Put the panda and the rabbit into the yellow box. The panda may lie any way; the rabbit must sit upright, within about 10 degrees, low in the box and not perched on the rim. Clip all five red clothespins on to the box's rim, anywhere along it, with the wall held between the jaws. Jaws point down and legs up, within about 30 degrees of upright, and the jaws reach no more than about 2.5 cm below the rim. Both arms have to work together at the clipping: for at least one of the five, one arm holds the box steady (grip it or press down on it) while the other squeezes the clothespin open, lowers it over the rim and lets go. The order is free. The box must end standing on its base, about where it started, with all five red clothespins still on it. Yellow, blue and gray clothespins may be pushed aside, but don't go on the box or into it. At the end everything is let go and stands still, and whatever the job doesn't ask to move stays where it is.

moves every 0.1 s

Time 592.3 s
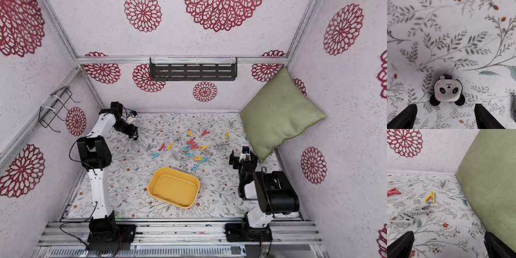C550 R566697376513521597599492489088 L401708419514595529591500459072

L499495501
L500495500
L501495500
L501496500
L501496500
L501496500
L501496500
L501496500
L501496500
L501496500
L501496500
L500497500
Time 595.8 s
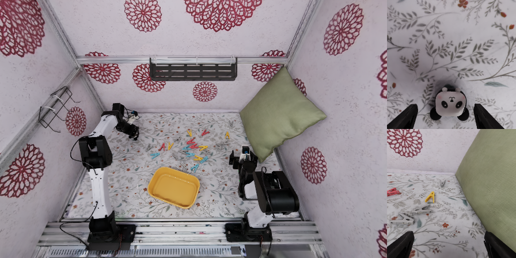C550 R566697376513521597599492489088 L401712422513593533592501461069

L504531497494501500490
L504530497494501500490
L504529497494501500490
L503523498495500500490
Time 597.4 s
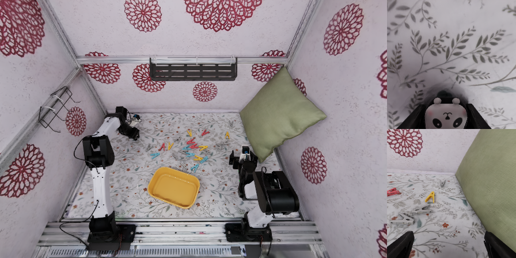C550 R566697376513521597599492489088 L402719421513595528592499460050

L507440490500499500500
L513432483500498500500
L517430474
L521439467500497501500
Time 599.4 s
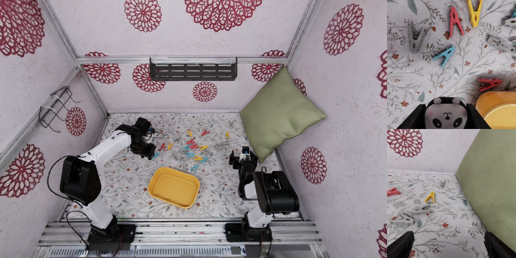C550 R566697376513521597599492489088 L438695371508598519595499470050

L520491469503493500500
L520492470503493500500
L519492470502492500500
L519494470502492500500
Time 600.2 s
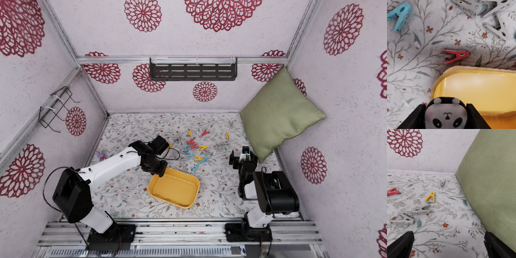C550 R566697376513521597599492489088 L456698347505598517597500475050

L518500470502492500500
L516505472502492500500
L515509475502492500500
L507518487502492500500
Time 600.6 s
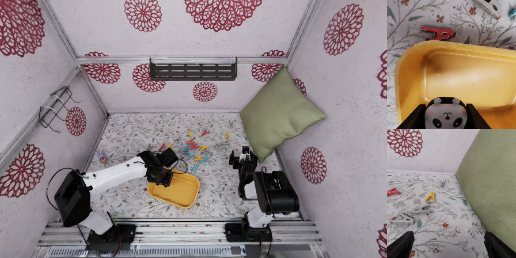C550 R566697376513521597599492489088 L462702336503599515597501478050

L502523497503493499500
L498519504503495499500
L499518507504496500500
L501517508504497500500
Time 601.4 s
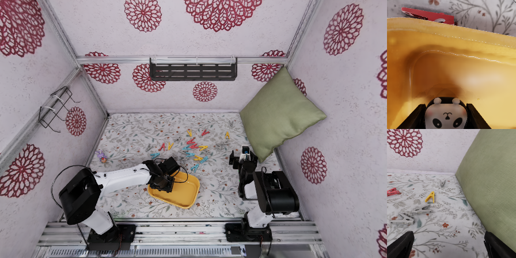C550 R566697376513521597599492489088 L463714335503599517598500482050

L498508505
L497509504
L497509503
L497508503
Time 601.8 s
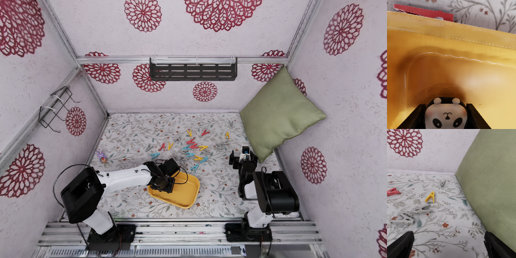C550 R566697376513521597599492489088 L463717335504598517598499482050

L497507504
L496504504
L496502503
L496501503
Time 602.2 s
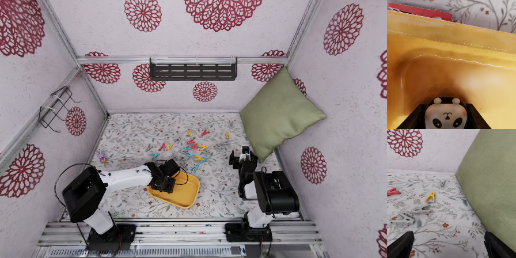C550 R566697376513521597599492489088 L463718335505598517598499482050

L495501502
L495501502
L495501502
L496500501
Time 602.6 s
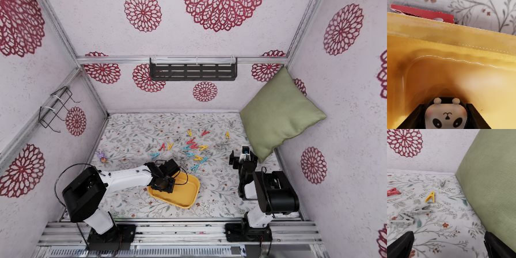C550 R566697376513521597599492489088 L463718336504598518598499482050

L497500501
L497500500
L498500500
hold
hold
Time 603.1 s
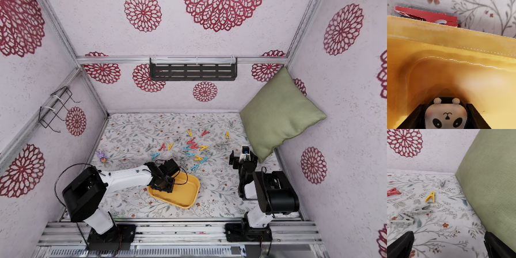C550 R566697376513521597599492489088 L463718336503598519598500482050

hold
hold
hold
hold
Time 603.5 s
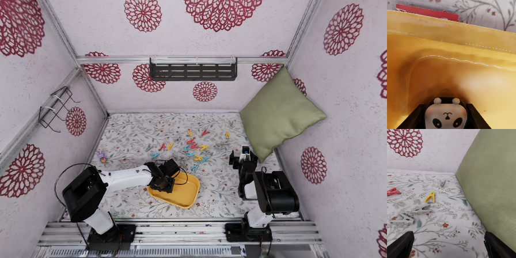C550 R566697376513521597599492489088 L462718336503598518598501482050

L501500500500500500516
L501500500500500500516
L501500500500500500511
hold
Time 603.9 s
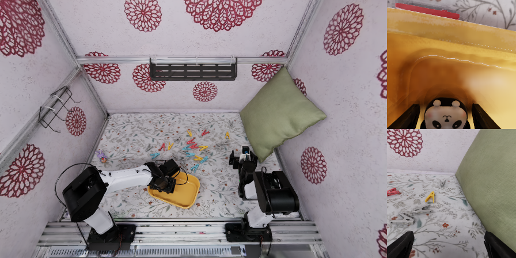C550 R566697376513521597599492489088 L462719336502598518598501483065

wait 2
L501486500
L501473500
L502461501
L503453502
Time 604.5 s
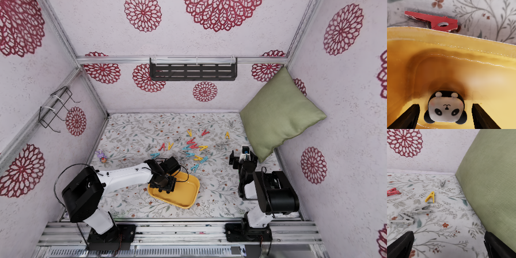C550 R566697376513521597599492489088 L463713336501598517598502483066

L489452499501504500500
L476455496500507502500
L462467497498511505500
L457477499498514506500
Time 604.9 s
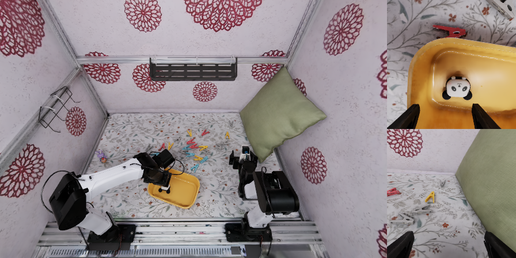C550 R566697376513521597599492489088 L458702337501598518598503480066

L457485503497517506500
L458489504497519505500
L458492505496521505500
L459494504496521504500
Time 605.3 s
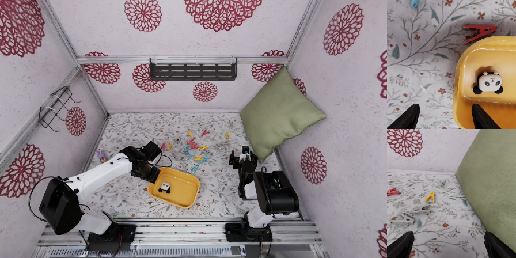C550 R566697376513521597599492489088 L443699341496599515595508470066

L461494505496522503500
L463494505496522503500
L464493507496523502500
L465492508496523501500
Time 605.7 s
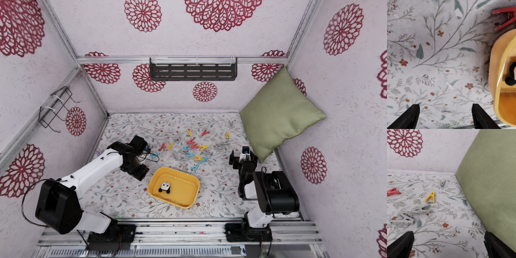C550 R566697376513521597599492489088 L427698345492599510588512455066

L466490511497523500500
L468489514497523500500
L468490516497523499500
L468492516496523499500
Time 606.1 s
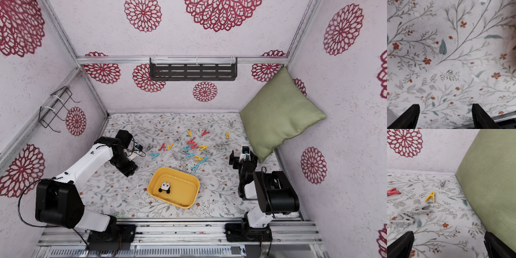C550 R566697376513521597599492489088 L414696350491599508580511442066

L468493516496522499495
L469493517497523498495
L470493517497523498500
L469493517497522497500
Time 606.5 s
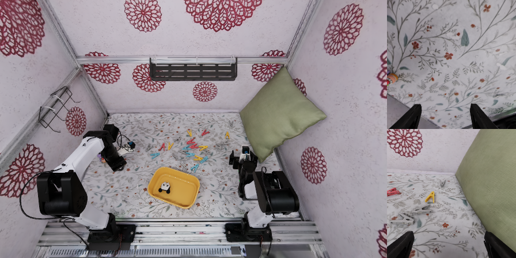C550 R566697376513521597599492489088 L402695355491599505572510431061

L470494518497522497500
L470494518497521497500
L471495518497521496500
L471495519497521496500
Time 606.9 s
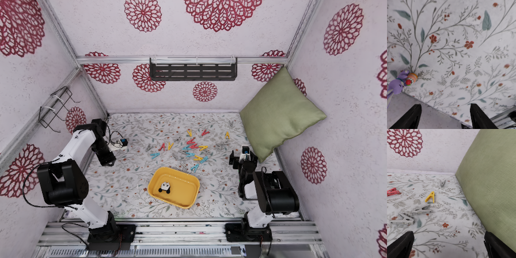C550 R566697376513521597599492489088 L388694362491600502559506419061

L470495519497521495500
L471495519498521495500
L472496519498520495500
L473497519498520494500
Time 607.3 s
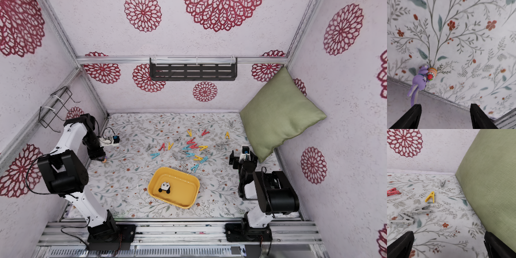C550 R566697376513521597599492489088 L375693369492600500546504411061

L485498512498515494500
L488499511498514494500
L492500509498513494500
L490499513499512494500
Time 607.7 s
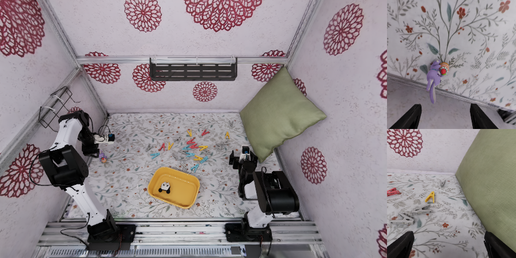C550 R566697376513521597599492489088 L368693374494600499536501407061

L494500508499509495500
L497502505499508495500
L500503505499507495500
L500504507500506495500
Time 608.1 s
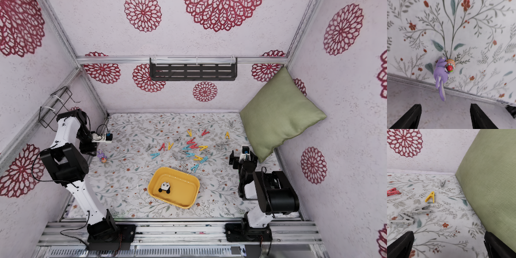C550 R566697376513521597599492489088 L365693376494600498531500405061

L499505507500505495500
L500505506500505495500
L501504506500505495500
L501503506500504495500
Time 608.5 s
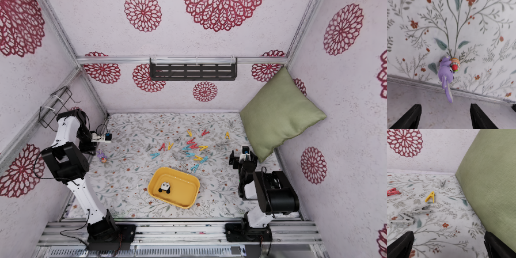C550 R566697376513521597599492489088 L363695378495600498528499404061

L502503505500504495500
L503502503500503495500
L505501501500503495500
L506500501501502495500
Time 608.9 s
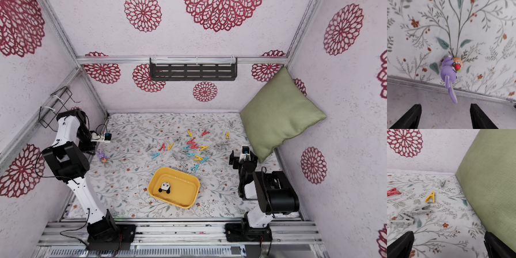C550 R566697376513521597599492489088 L362696379495600497526499403061

L507500501501502495500
L507500501501502495500
L506500501501502496500
L505500501501501496500
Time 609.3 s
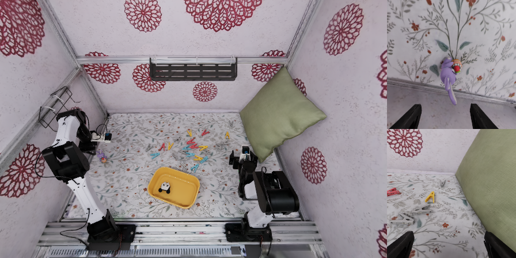C550 R566697376513521597599492489088 L363696380497600498525499403061

L503500500
L502500500
hold
hold
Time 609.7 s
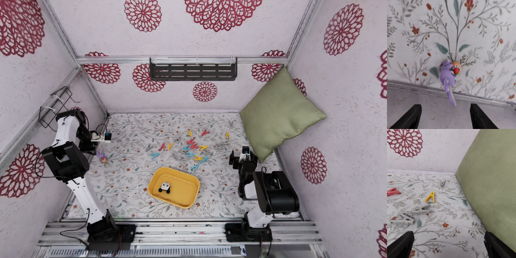C550 R566697376513521597599492489088 L363696380500600498524498403061

hold
hold
L501505500500492501500
L501511500500484500500
L501521500500485500500
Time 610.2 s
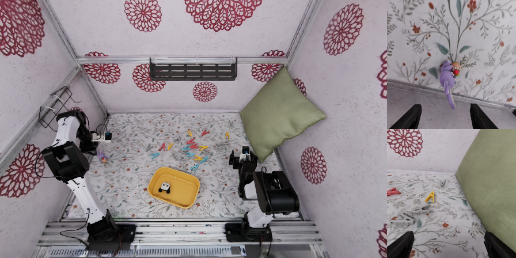C550 R566697376513521597599492489088 L364697379500600498530498405061

L501526500501489500500
L500521502502494501500
L499516504503496502500
L498512506504497502500
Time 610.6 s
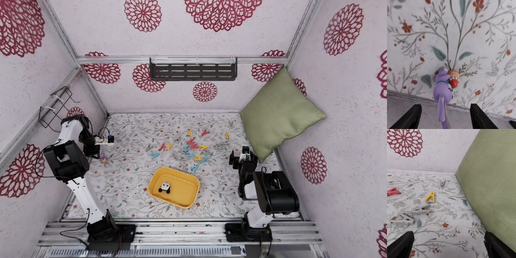C550 R566697376513521597599492489088 L364705378501600496536496407061

L498512505503497502500
L499511504503498502500
L499507503503498502500
L499508502
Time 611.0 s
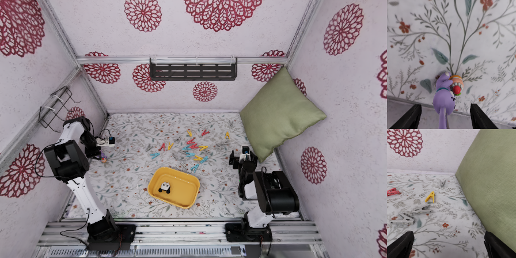C550 R566697376513521597599492489088 L364708379501600497536497407061

L499507502
L499507502
L500506501
L500505501
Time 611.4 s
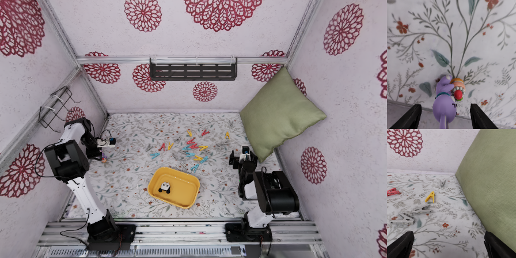C550 R566697376513521597599492489088 L364710379500600498536498407061

L500505501
L499503501501499501495
L499502500501499501495
L500502500501499501492
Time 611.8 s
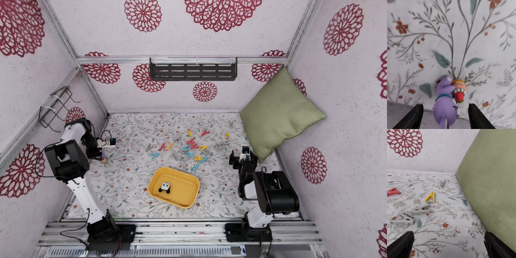C550 R566697376513521597599492489088 L364711379500600498536498407057

L500502500501499501492
L500502500501499501492
L500501499500499501492
L500500500500499501492
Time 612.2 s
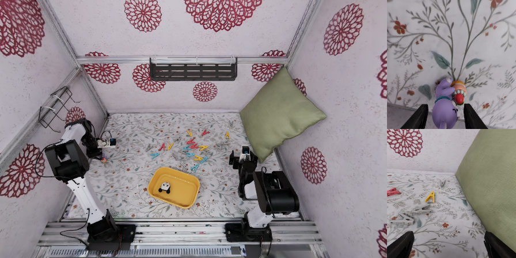C550 R566697376513521597599492489088 L364712379500600498537498407043

L500499500501499501492
L499498500501499501492
L499498500500499501492
L499496501501499501492
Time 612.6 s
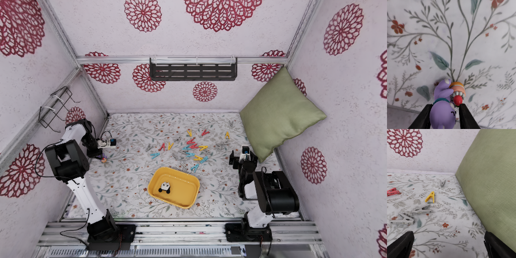C550 R566697376513521597599492489088 L364713379500600498537498407033

L498496501501500501492
L498496501501500501492
L499496501501500501492
L500496501501500500495
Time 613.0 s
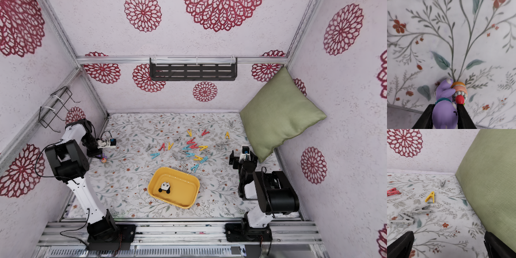C550 R566697376513521597599492489088 L364713379500600498538498407027

L499497501501500500495
L499497501501500500506
L500497501
L500497501
L500497501
L500497501
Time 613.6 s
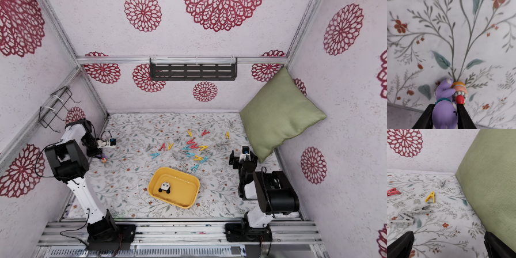C550 R566697376513521597599492489088 L364712379500600498538499407027

hold
hold
hold
L500491500
L500482500
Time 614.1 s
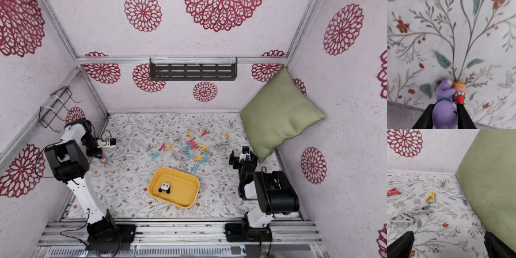C550 R566697376513521597599492489088 L364711379500600499538499407027

L509467496500498500500
L519456489499496500500
L531462481498494499500
L540474478497493499500
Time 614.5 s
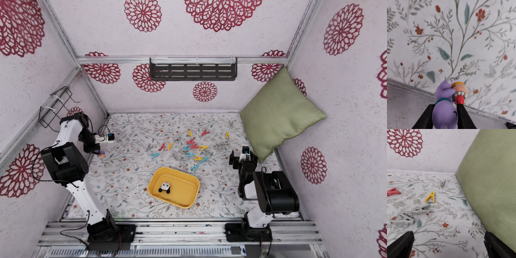C550 R566697376513521597599492489088 L366699379498600502540503409027

L545490475496491498500
L545502473494490497500
L542506475495488498500
L541504478497488499500
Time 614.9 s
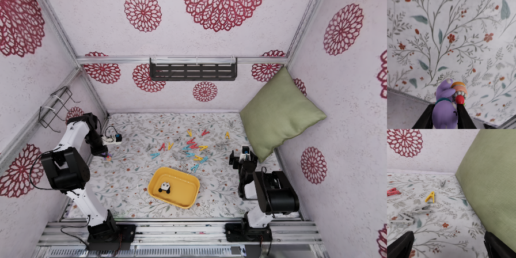C550 R566697376513521597599492489088 L382695370499600500547500412027

L541502480498488499500
L540501482499488499500
L539503482499487499500
L540505481499487499500
